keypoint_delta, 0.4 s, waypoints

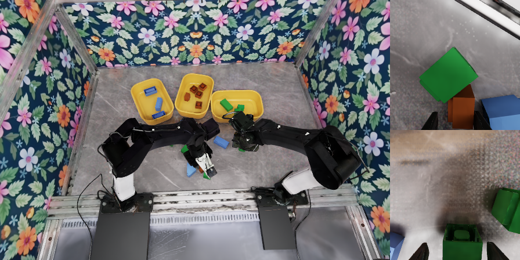R 204 866 396, 3 96 28, 98 3 -20, 56. L 16 858 300, 16 97 -20, -86 4 -52, 34. Camera 896, -1 88 48, 100 1 0

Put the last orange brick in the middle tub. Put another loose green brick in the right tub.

R499508503501503496509499491 L501511499493499496493502496
